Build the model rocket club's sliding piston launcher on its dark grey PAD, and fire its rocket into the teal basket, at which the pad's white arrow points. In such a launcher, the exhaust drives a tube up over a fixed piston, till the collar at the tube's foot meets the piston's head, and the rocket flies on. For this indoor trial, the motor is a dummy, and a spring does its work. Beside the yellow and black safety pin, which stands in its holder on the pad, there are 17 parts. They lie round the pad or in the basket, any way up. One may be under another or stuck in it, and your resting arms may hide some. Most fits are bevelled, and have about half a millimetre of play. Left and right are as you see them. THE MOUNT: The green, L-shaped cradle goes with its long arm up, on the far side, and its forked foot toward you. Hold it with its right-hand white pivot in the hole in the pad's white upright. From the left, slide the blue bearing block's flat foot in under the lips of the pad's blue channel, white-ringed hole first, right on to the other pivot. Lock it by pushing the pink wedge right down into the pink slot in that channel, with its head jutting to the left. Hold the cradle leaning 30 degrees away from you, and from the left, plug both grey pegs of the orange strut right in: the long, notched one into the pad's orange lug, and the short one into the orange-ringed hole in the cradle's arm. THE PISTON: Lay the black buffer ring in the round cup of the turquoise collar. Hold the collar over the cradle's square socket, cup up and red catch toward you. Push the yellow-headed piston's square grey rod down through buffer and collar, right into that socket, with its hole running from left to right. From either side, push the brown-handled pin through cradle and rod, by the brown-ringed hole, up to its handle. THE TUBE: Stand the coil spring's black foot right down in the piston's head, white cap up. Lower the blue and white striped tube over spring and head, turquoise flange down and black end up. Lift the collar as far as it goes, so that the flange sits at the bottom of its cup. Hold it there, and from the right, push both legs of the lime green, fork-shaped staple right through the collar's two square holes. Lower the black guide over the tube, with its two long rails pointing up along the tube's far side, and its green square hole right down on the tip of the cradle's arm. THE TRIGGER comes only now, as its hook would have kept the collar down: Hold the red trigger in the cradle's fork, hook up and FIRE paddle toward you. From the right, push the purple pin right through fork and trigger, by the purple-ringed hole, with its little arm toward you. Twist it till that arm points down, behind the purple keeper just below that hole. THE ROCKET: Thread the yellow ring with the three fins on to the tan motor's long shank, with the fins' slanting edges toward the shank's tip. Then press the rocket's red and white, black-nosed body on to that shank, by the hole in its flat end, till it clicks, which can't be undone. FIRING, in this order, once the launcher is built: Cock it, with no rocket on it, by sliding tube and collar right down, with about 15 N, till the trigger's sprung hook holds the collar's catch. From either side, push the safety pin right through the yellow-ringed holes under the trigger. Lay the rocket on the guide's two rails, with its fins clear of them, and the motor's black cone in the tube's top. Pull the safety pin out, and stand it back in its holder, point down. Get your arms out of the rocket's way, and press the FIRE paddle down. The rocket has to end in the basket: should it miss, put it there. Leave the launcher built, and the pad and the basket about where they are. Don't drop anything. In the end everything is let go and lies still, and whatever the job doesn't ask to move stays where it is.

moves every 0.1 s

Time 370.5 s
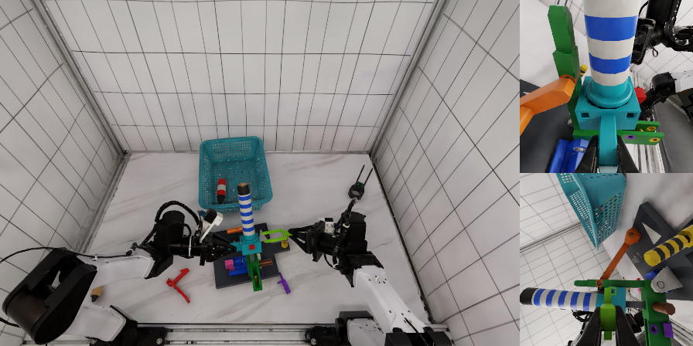C550 R523683347417534545509587452012 L483687336597525504518443419014

L501497500
L501498499
L501499499
L501499499
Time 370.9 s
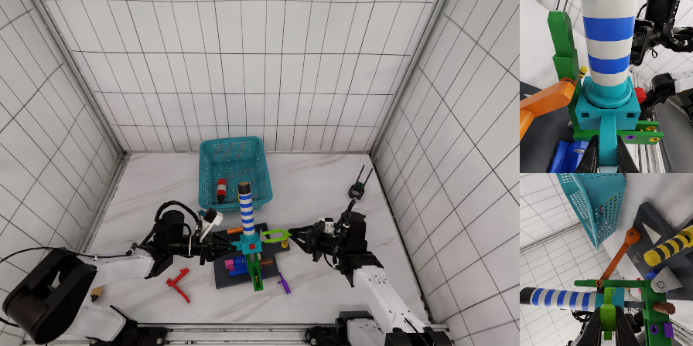C550 R523683347417534545509587452012 L483687337597524504517444419014

hold
L501501498
L501501498
L501501498
L501501498
L501501498
L501501498
L501501498
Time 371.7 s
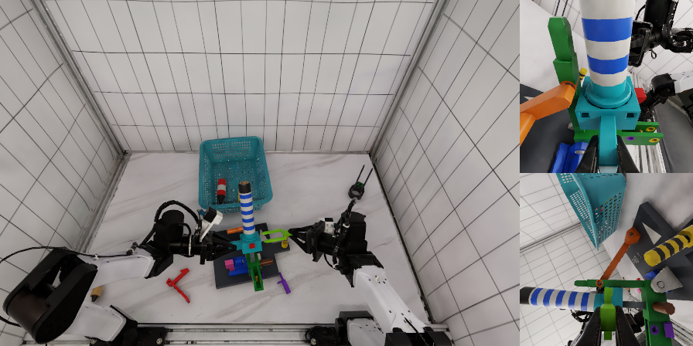C550 R523683347417534545509587452012 L484686337597524504517445418014

L500501498
L500501498
L500501497501500501490
L500501497503499501490
L500500497505499501490
L500500497506498501490
L500500497506498501490
L499500497505498501490
L498500498504498501490
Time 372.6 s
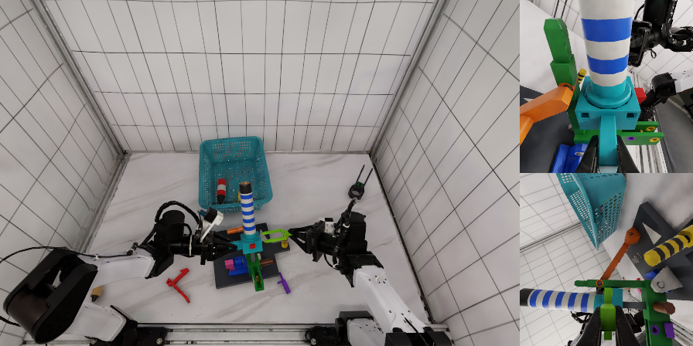C550 R523683347417534545509587452012 L484686337597524504517446417014

L498501498504498501490
L498501498504498501490
L498501498503498501490
L498501499
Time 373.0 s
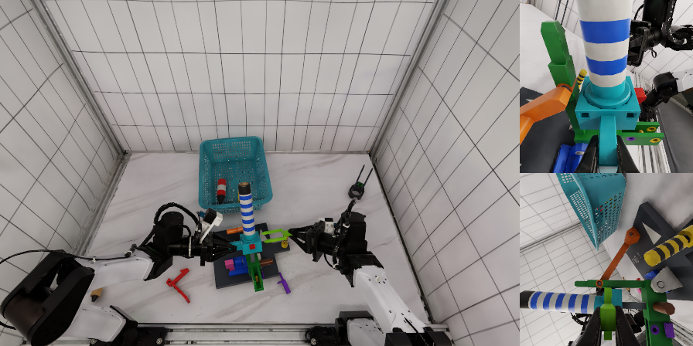C550 R523683347417534545509587452012 L484686336597524506518449416014

hold
L499503499
L500503499
L500503500
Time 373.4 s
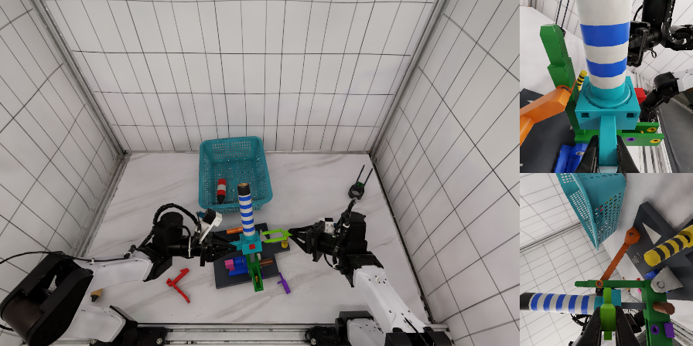C550 R523683347417534545509587452012 L484686336597524507518450415014

L500503500
L500503500
L500503499
L500503500
L500503500
L500502500
L499502500
L499502500
L499502500
L500502500
L500502500
L500502500
L499502500
L500502500
L499504499497500499490
L499505499495499498490
L500508497496499498490
L500509496496499499490
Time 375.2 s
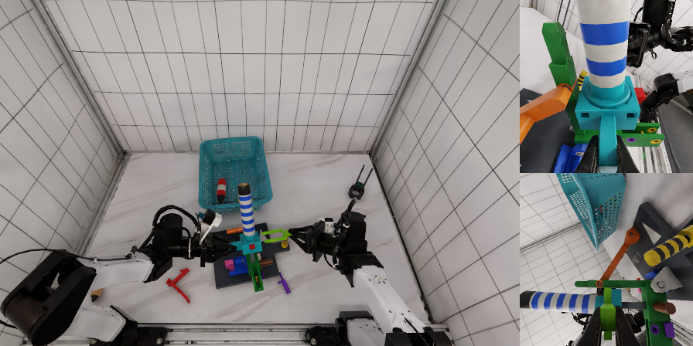C550 R523683347417534545509587452012 L484686336597522507518449416014

L500510495496500500490
L501511495496500500490
L501512494497500501490
L501512493497500501490
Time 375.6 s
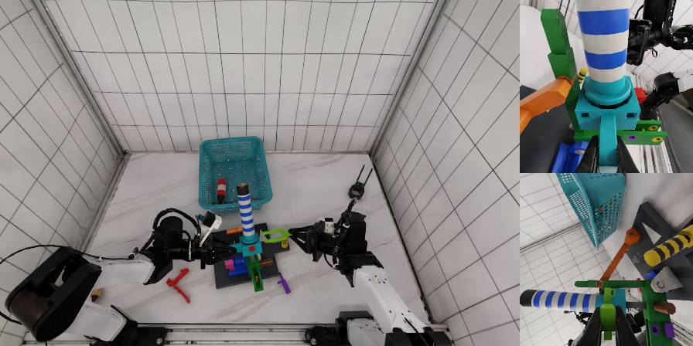C550 R523683347417534545509587452012 L484688336597522507518449416014

L501509495497500501490
L501507496497500501490
L501507497497500501490
L500507497496500501490
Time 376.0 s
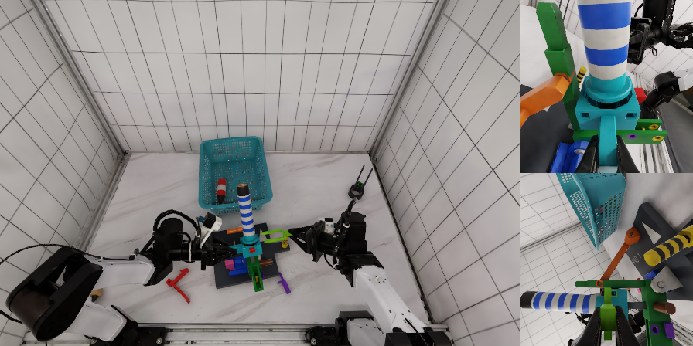C550 R523683347417534545509587452012 L484689335597522508518449416014

L500507497496500501490
L500507497496500501490
L500506497497500501490
L500504498
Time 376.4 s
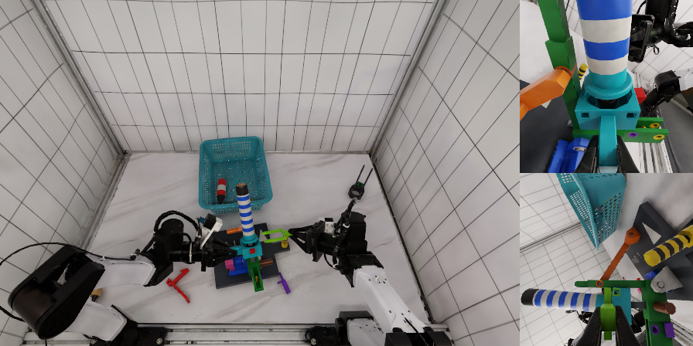C550 R523683347417534545509587452012 L484690335597522507518447417014

L500502499
hold
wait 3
R498487506
R497473513500499499490
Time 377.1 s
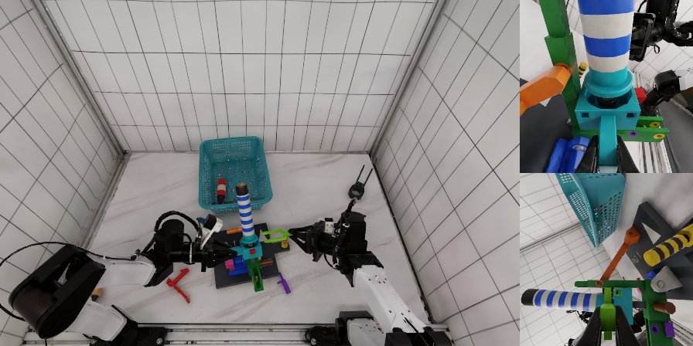C550 R523683347417534545509587452012 L484690334597523507518447417014

R497467516
R495461518 L500499499
R495465515
R495471514
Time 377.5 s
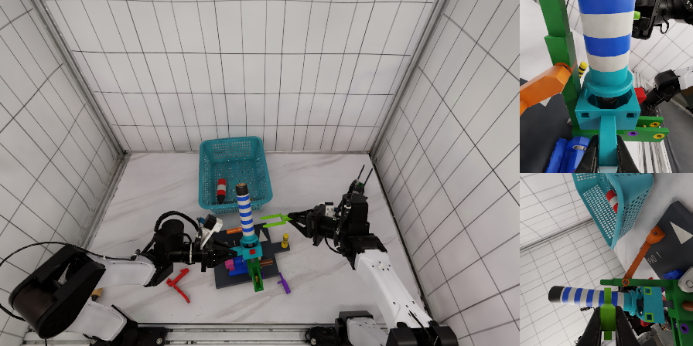C550 R522669354417533545510588454012 L484690334597523507519447418014

R496468516
R496467516 L500499500501500500490
R496470515
R496468516 L500499500
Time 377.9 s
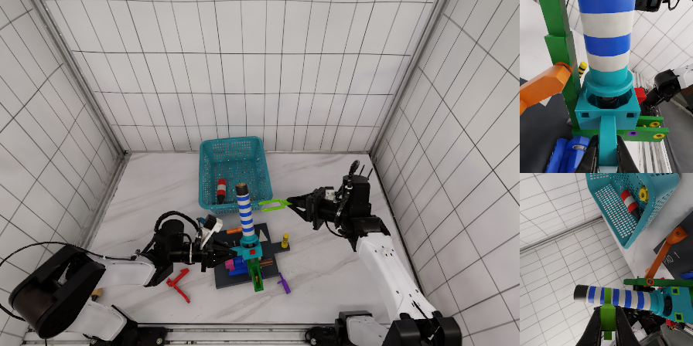C550 R521658360417533545511589455012 L484690334597523507519447418014

R496467516497501500490
R496470515497501500490 L500499499
R494471514 L500499499502501500490
R492475512497501500490
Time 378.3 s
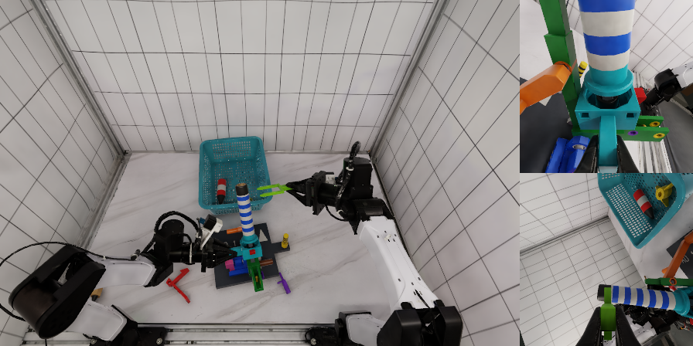C550 R519648365416532544510589455012 L484691334597523507518447417014

R487476511497501499490
R483477509497501499490
R477481505497502500490
R475486503497502500490
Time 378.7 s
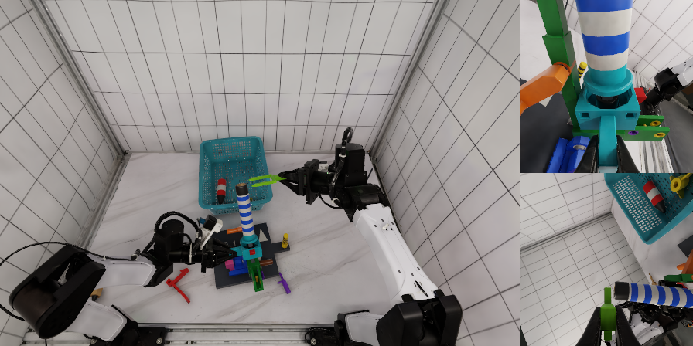C550 R513641367416533542512588454012 L484691334597523507518448417014

R476493501498503500490
R479495502499504500490
R481497502500505500490
R483497502501505501490
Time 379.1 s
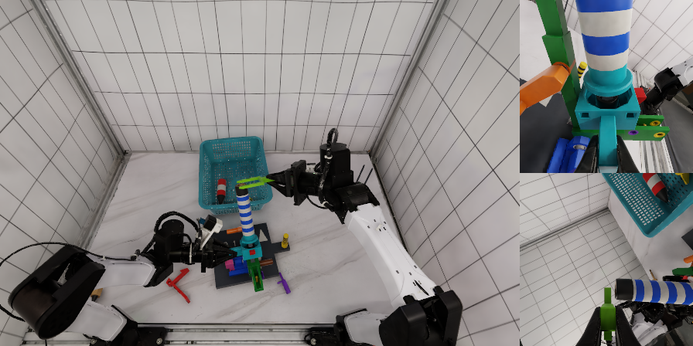C550 R505641365416535540513586451012 L484691334597523507518448417014

R484500501501504501490
R486504499501504501490
R491506498502504501490
R496505498502504501490
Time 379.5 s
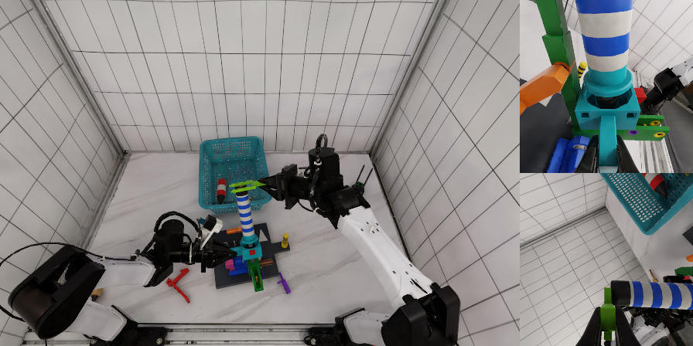C550 R501644364416536540513586450011 L484691334597523507518448417014

R501501497503504501490
R502502495502503501490
R502504494
R502505493
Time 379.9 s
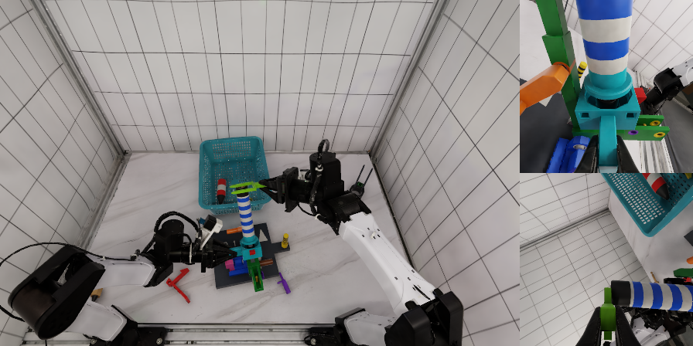C550 R501644363416534543511587452012 L484691334597523507518448417014

R502506493
R502506493
R501505494 L501497501
R501504496 L500494503
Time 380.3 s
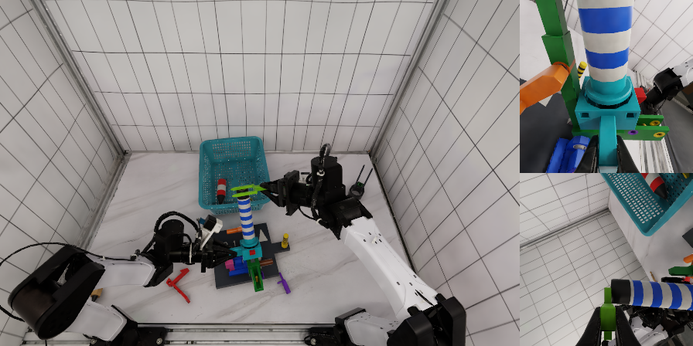C550 R502645361416533543510587453012 L484691334597523507518448417014

R500503497 L500492504
R500503498 L500490505
R500503498 L500488506
R500503498 L500486507
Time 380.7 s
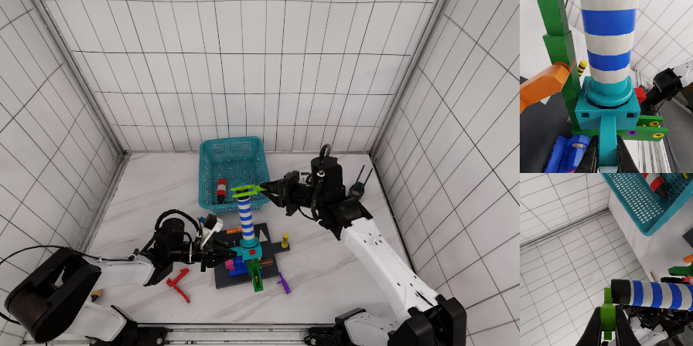C550 R502646361416533544510588453012 L484690334597525506519446418014

R500503498 L500486507503500499490
R500502499 L501486506504501498490
R500502499 L501487505504500498490
R500502499 L501488505504500497490
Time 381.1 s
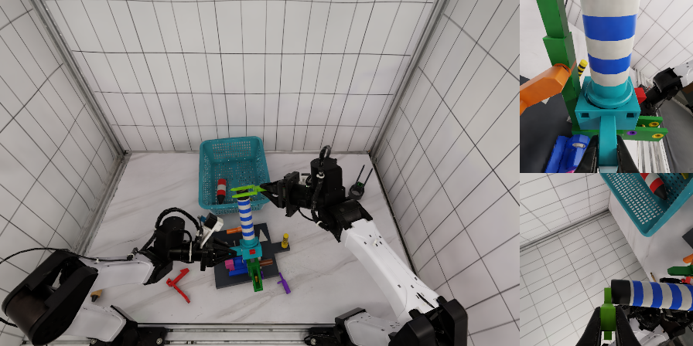C550 R502646361417533545510588453012 L484690334596526506519446418014

R500502499 L501488505504500497490
L501488506504500497490
R500502499 L501488505504500497490
R500502499 L501488505504500497490
L501488505504500497490
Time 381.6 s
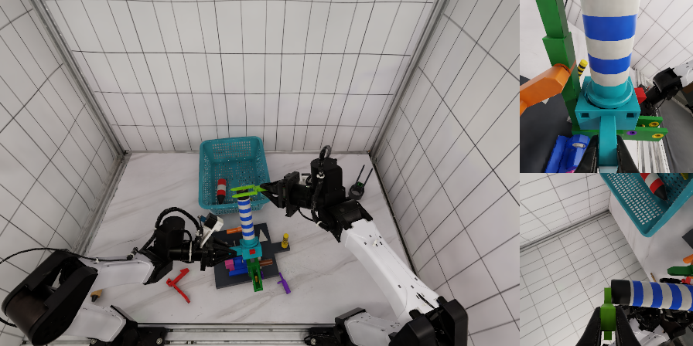C550 R502646361417533545510588453011 L484690334596526506519446418014

R500502499 L501488505504500497490
R500502499 L501489505504500497490
R500503499 L501489504504500497490
R500503499 L501490504504500497490
R500503499 L501490504504500497490
R500503499 L502490504504500498490
R500503499 L501490504504500497490
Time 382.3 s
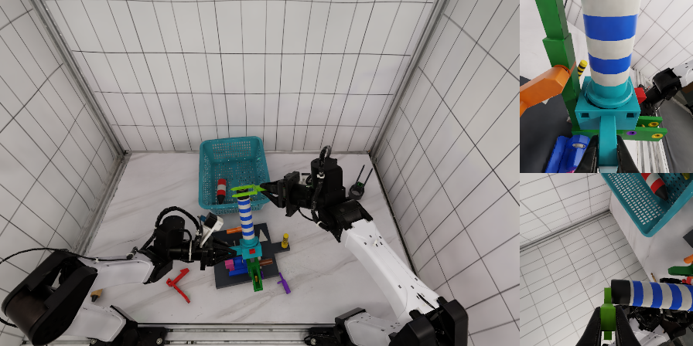C550 R502645361417533545510588453011 L484690334596526505519446418014

R500503499 L501490504504500497490
R500503499 L501490504504500497490
R500503499 L501490504504500497490
R500503499 L501490504504500497490
R500502499 L501490504504500497490
R500503499 L501490504504500497490
R500503499 L502490504504500497490
R500503499 L501490504504500497490
R500502499 L501490504504500497490
R500502498 L501491504505500496490
R500502498 L501492504505499495490
R500501497 L501492505506499494490
R500500496 L501493505507499493490
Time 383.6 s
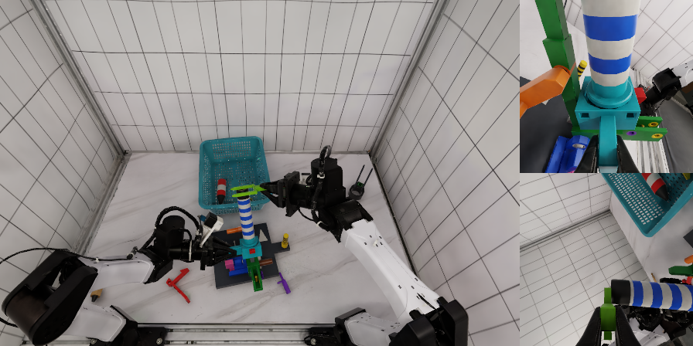C550 R502645361417533545509588454011 L484689335597525505518446418014

R499500496 L501493505507499493490
R499501496 L501495503505499495490
R499498498 L501504498
R499500498 L501506498
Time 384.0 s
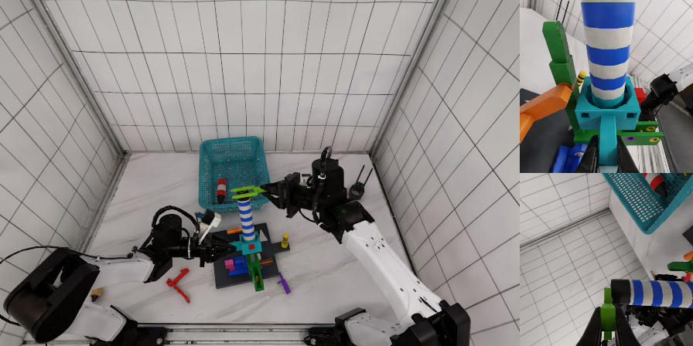C550 R502645360416533544510588453011 L483686336598521507517448416014

R499501499 L501506498
L501505498
L501505499
L500504500
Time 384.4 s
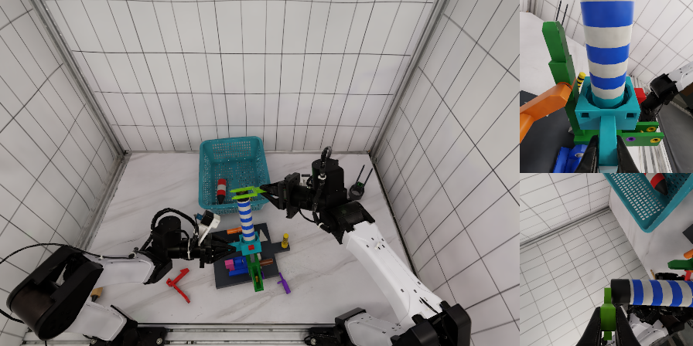C550 R502645359416533543510588453011 L483686336598519507516450415014

R500502501 L500504501
R500502502 L500504501
R500501502 L501504501
R500501502 L500504501
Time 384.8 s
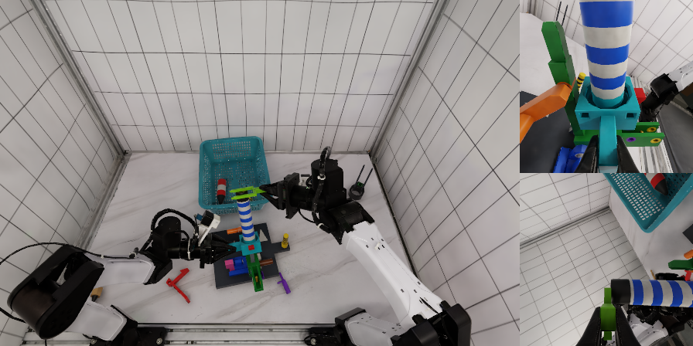C550 R501645359416533544510588453011 L483687336598518507516450415014

R501501502 L500504501
L500503501
L500503501
L500503501
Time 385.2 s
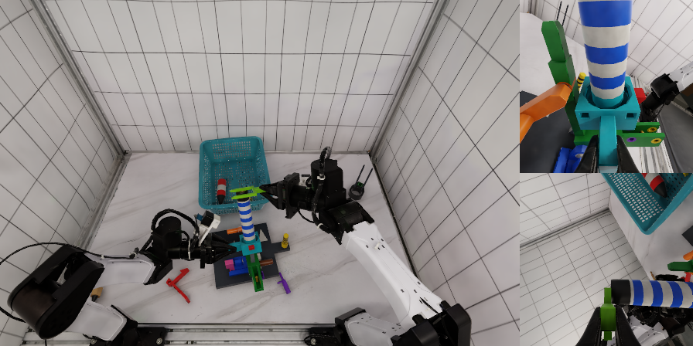C550 R502645359417533545510588453011 L484687336598519507516450415014

L499503501
L499503501
R502495504 L499502501
R504491508499500500490 L499501501498500502490
R512490512 L499500501497500502490
R519490513 L499499500496500503490
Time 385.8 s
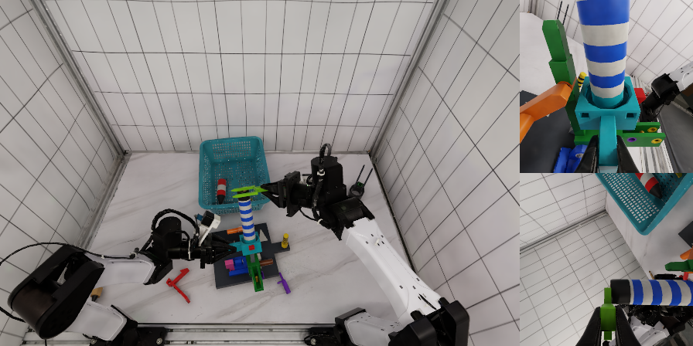C550 R503645361418536544510585449011 L484687336598519508516450415014

R526490513503499500490 L500498500496500503490
R528488511505498500490 L499497500495501503490
R530493508507497500490 L499497500496501503490
R533499506507496500490 L499498500496501502490
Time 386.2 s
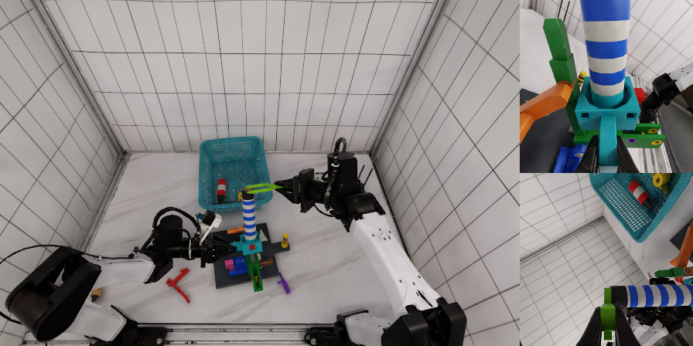C550 R512646363418538544509584446011 L484687336598521507517449416014

R529509500508496500490 L499498499497501502490
R524519494507496500490 L499498499497501502490
R513521489510495501490 L499500498497501502490
R507511487515495502490 L499502498496501502490
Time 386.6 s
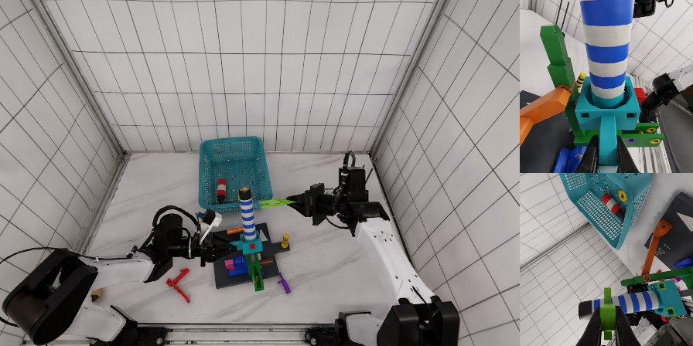C550 R521663360419544539511576436012 L484686336597521507517449416014

R504496492519496502490 L499502498496501501490
R503493496521497502490 L499502497497501501490
R503496499522497502490 L499502497
R503497500521498502490 L499502497
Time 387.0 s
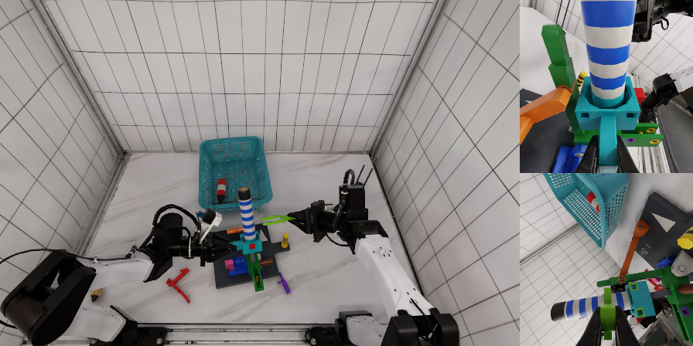C550 R522673353418544537512576436012 L484686336597522507518448416014

R503500500521498502490 L500502497
R503496503522498502490 L500502498
R503495503522498502490 L500502498
R503486508521498502490 L500502498
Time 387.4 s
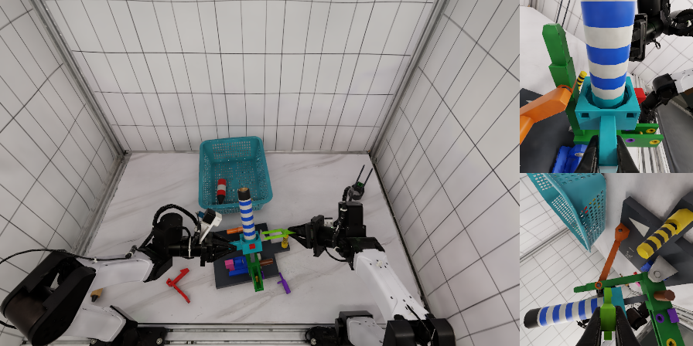C550 R523683348418544537512576436012 L484686336597522507518448416014

R502482509521499502490 L500502498
R501480510521499502490 L500502498
R501482508520498502490 L500502498
R501481509519498502490 L500502498
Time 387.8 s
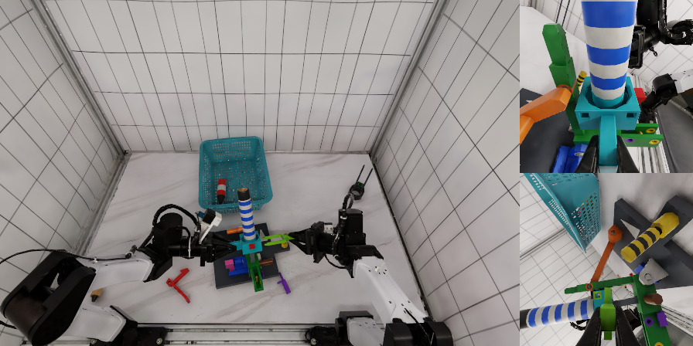C550 R523687346418543538512577438012 L484686336597522507518448416014

R501478511519499502490 L500502498
R499477511519499502490 L500502498
R498476511519499502490 L500501498
R497477511518499502490 L500502498
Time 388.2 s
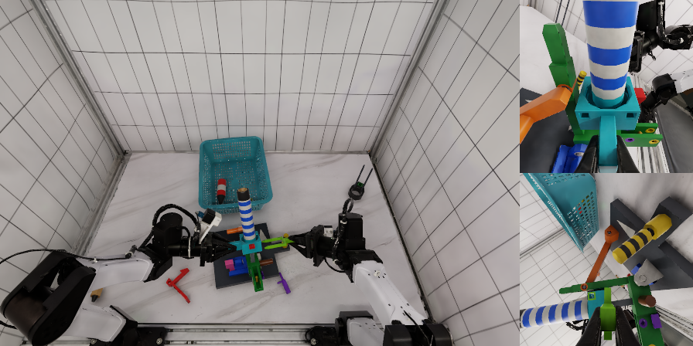C550 R523689344418542539512578439012 L484686336597522506517448416014

R497478512517499502490
R497476513517499502490
R497474514517499502490
R498473514516500502490
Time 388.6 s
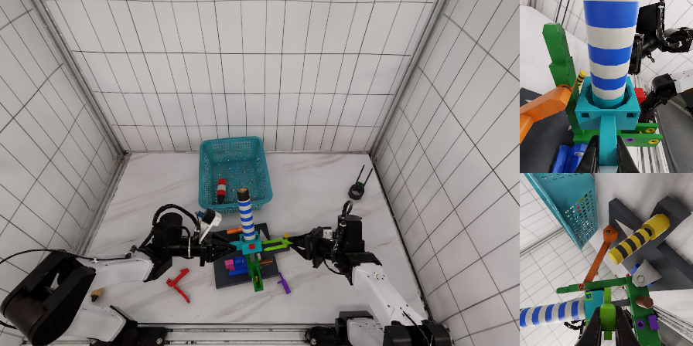C550 R523690344418542539512579440012 L484686336597522506517448416014

R498473514516500502490
R499473514516500502490
R499474515516500501490
R499476514515500501490
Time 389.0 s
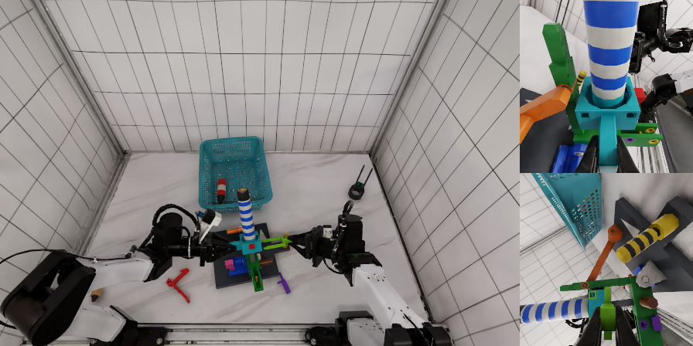C550 R523689344418540540511581443012 L484686336597522506517448416014

R499479512512500501490
R500482510510500501490
R500486508507500501490
R500489506505500500490
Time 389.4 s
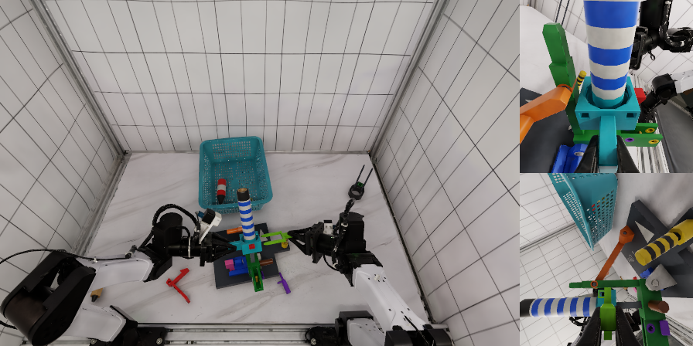C550 R523685347417536544511586450012 L484686336597522506517448416014

R500493503503500500490
R500498501
hold
R500502499
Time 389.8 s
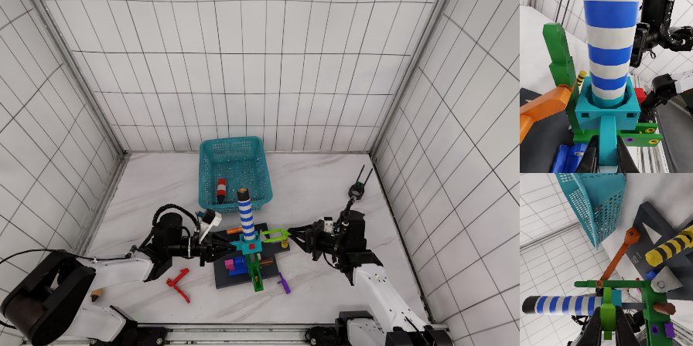C550 R522683348417535544511587452012 L483686336597522506517448416014

R500502499
R500502499
R500502499
R500502499
R500502499
R500502499
R500502499
R500502499
R500502499
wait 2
R497501498499500501490
R495500497498500502490
R494499497
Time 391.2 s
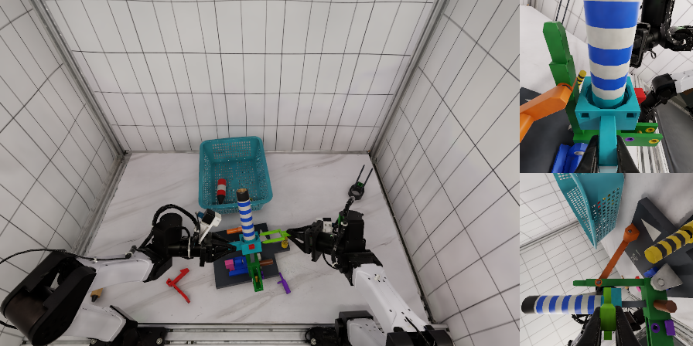C550 R521683347417535543510586451012 L483686336597522506517448416014

R497500499
hold
R501502501
R501502501
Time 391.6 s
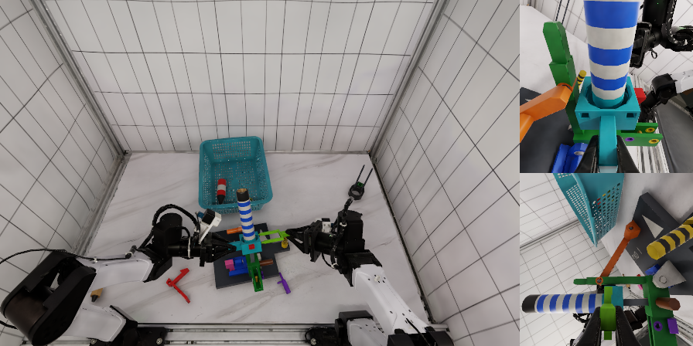C550 R521683347416534543510586450012 L483686336597522506517448416014

R501502501
hold
hold
hold
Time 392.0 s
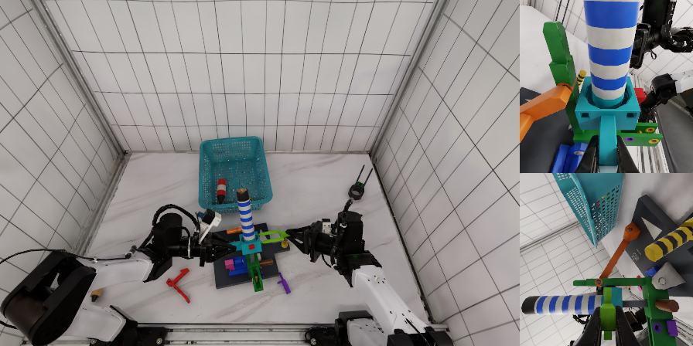C550 R521683347417534544509586450012 L483686336597522506517448416014

hold
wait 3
R499499499500500499490
hold
hold
